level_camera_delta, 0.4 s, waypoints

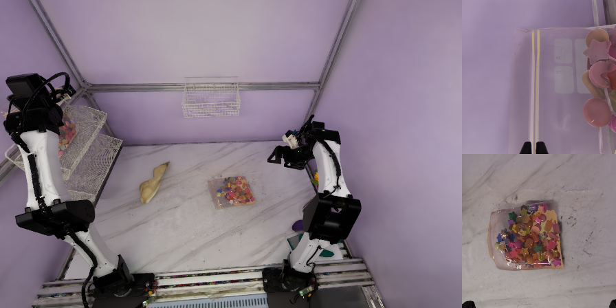R 211 592 499, -52 79 31, 85 50 16, 92. L -641 343 519, -83 20 51, 21 98 -5, 2. Camera 842, 2 74 68, 100 -2 0

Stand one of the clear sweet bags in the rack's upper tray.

R500500500500500500500 L500505521503507499498
